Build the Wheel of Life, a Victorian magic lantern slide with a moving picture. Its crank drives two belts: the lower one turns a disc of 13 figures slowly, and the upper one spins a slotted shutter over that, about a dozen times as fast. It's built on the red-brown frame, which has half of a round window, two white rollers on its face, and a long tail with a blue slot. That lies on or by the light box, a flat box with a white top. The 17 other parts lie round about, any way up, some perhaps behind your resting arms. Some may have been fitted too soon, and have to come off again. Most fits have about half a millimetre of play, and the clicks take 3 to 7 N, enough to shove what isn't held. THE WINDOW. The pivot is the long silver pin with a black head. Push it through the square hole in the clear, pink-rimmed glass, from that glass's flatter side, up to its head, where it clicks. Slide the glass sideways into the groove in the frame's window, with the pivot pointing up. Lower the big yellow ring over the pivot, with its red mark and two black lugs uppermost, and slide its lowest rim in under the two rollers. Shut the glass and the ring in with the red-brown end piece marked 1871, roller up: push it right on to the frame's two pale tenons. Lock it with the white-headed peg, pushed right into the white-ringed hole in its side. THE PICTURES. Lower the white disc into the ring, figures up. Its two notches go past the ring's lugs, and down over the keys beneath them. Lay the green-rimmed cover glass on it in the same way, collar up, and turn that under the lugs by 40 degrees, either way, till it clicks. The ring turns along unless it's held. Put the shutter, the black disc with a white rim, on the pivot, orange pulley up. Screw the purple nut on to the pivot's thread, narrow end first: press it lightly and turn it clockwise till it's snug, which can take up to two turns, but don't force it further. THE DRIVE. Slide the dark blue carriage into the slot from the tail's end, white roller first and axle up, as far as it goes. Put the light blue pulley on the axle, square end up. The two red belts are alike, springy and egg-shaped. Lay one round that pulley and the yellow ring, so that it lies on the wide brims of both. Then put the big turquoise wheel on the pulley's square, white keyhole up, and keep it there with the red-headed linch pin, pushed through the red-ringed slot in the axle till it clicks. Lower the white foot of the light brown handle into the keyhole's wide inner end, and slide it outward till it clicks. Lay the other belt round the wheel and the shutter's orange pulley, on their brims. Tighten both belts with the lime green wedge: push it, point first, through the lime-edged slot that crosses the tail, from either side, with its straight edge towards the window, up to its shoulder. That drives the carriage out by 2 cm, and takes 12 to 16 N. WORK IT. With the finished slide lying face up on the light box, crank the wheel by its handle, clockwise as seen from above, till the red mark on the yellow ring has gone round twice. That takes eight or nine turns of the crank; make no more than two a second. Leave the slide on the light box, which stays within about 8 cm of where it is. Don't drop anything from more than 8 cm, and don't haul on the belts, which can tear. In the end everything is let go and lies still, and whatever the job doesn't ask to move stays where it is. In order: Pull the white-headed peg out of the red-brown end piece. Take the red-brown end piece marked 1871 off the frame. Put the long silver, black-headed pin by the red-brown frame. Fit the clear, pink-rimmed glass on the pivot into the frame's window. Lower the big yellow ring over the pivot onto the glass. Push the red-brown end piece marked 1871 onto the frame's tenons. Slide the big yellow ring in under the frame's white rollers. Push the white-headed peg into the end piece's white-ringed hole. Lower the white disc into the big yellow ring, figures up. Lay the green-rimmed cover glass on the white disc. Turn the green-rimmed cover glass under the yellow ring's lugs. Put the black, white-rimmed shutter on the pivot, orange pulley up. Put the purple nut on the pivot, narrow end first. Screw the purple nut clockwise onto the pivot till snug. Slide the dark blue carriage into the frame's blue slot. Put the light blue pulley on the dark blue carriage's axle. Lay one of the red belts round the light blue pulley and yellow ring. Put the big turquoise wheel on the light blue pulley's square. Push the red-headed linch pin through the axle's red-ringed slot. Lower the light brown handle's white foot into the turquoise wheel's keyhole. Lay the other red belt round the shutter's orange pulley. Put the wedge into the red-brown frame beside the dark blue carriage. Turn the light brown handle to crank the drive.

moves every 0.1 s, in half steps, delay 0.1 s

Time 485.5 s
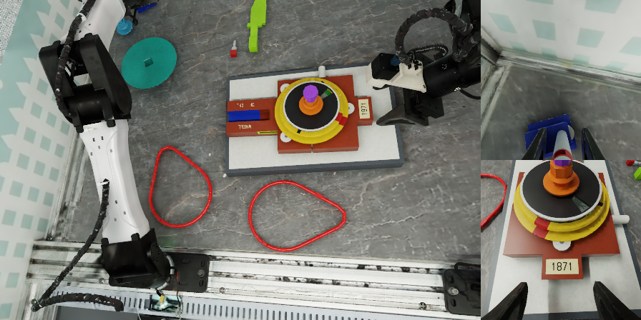C569 R534661326429570502502499600068 L406670425489571570599502514031

hold
L498502500500500500469
L498502500500500500469
L498502500500500500488
L500502500500500500491
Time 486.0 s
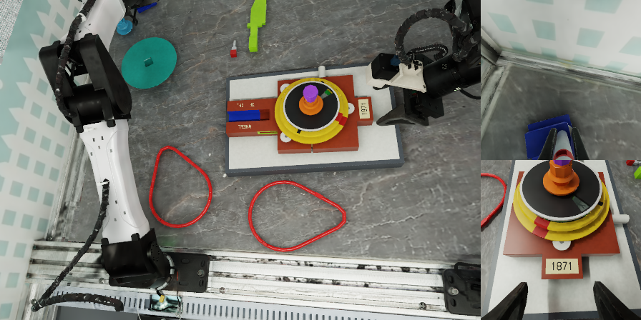C569 R534661326429570503502499600068 L406670425489571570599502514010

L500502500500500500491
L500502500500500500491
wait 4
R500498500498502500500 L506474496
R500498502 L512446493504500500491
L522430472508500499491
L537412453510502501491
L539406453512504501491
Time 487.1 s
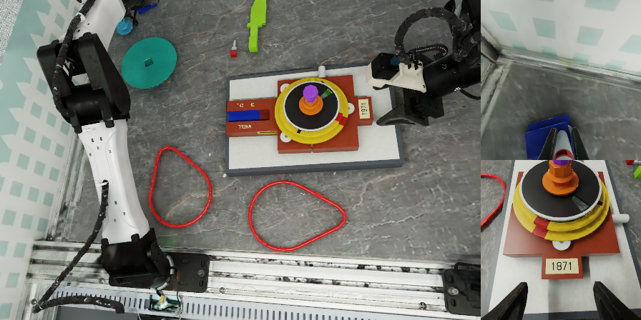C569 R534661326429570503503499600068 L407670420489572568599502514010

L543404457516504503490
L541404455520504503490
L540410441518504503490
L538406441518504503490
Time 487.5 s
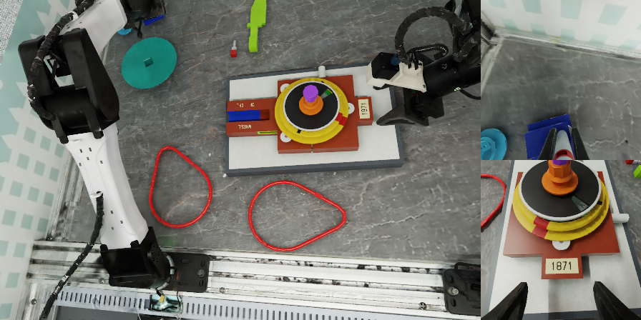C569 R534661326429570503503499600068 L414668408492575566599501510010

L538402445522504502490
L540408443520504503490
L528418466520502503490
L528426464518502503490
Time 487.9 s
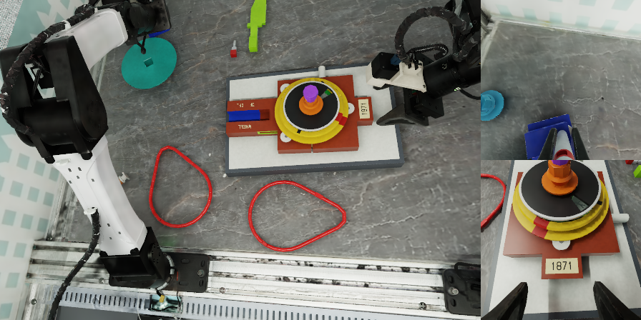C569 R534661326429570503503499600068 L421664397495574567600501507010

L529434454516502503490
L535442431512504503490
L539436429514506503490
L540434433516506503490
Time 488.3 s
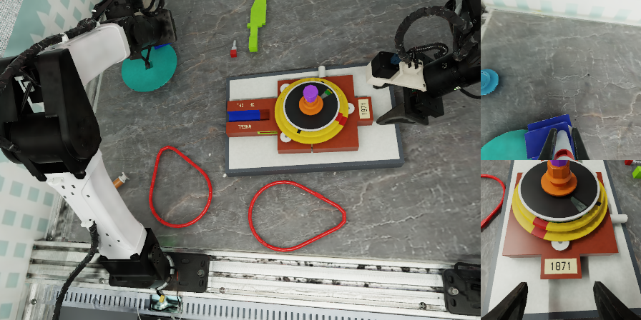C569 R534661327429570503503499600068 L426663386497575566600501504010

L538438433516506503490
L538444433514506503490
L537450431512506503490
L537454431512508503490
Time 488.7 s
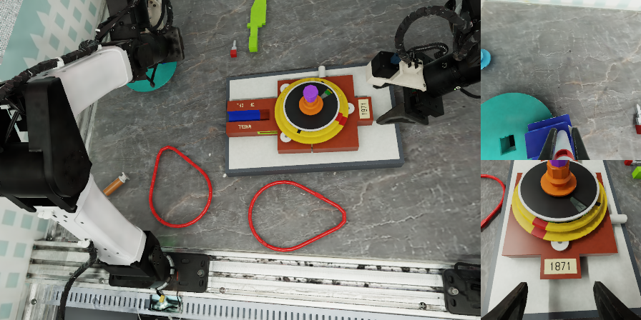C569 R534661327429570503503499600068 L433660373501575567600501498010

L523456456512504501490
L523460454512504501490
L527462448512506501490
L535468427510508501490
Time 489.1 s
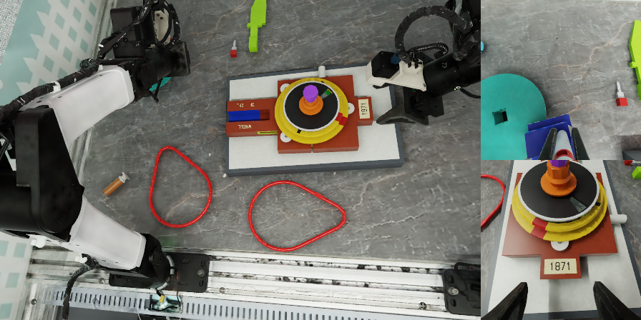C569 R534661327429570503503499600068 L437659364503575567600501494010

L539466425510512501490
L537466427512512501490
L535472425510512501490
L537480423508512501490
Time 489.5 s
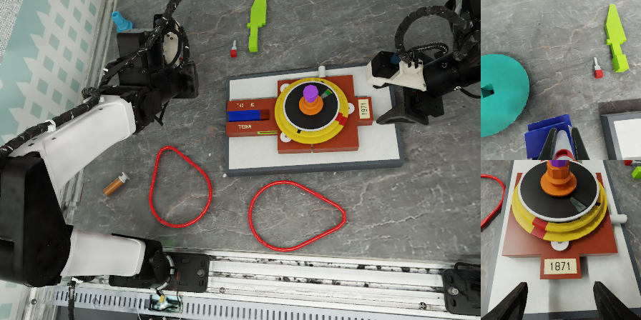C569 R534661327429570503503499600068 L444658351509573567599501486010

L537484423508514501490
L535488423506514502490
L529496430504512502490
L524500440504510502490
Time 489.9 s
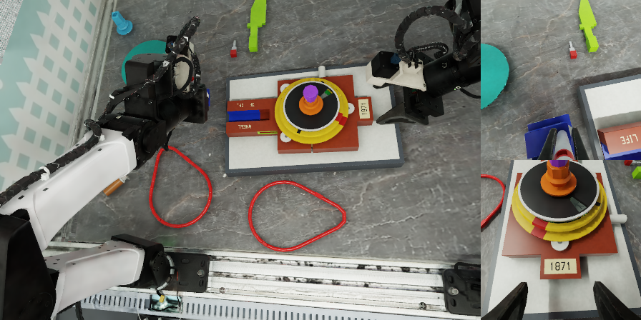C569 R534661327429570503503499600068 L451657339517572568597500476010

L519504451504508502490
L513504459502506504490
L508498471
L507498483
